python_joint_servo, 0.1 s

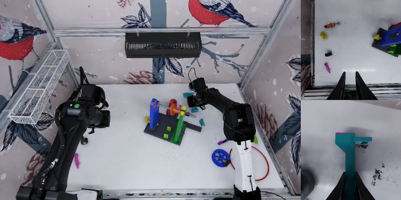R joints 12 135 108 -33 2 0, 557 -193 36, 47 8 -88, 18 -98 1, 22. L joints -6 74 81 -71 -2 -6, 288 278 248, 42 0 -91, 0 -100 0, 23. Camera -126 71 876, 65 0 -76, -1 -100 0
right.servo_j([0.208, 2.359, 1.878, -0.577, 0.027, 0.009])
right.gripper.move(0.022)
left.servo_j([-0.102, 1.292, 1.410, -1.242, -0.034, -0.096])
left.gripper.move(0.023)

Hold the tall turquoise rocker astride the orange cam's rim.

right.servo_j([0.207, 2.304, 1.878, -0.599, 0.024, 0.009])
right.gripper.move(0.012)
